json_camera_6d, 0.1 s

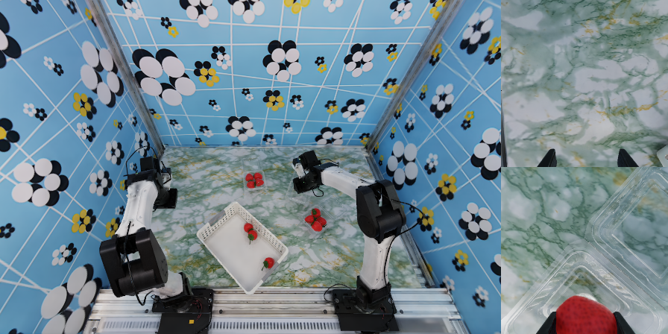R 225 91 995, -12 31 94, 94 -27 21, 40. L -315 141 833, -7 42 91, 100 1 7, 46. Camera 885, -1 -63 -77
{"right": {"position": [0.225, 0.091, 0.995], "rotation": [-0.317, -0.914, 0.254, 0.941, -0.268, 0.208], "gripper": 0.040}, "left": {"position": [-0.315, 0.141, 0.833], "rotation": [-0.022, -0.909, 0.417, 0.997, 0.010, 0.074], "gripper": 0.046}}

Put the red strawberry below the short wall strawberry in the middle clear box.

{"right": {"position": [0.218, 0.087, 1.014], "rotation": [-0.313, -0.922, 0.228, 0.941, -0.268, 0.208], "gripper": 0.036}, "left": {"position": [-0.315, 0.141, 0.833], "rotation": [-0.021, -0.909, 0.417, 0.997, 0.011, 0.075], "gripper": 0.046}}
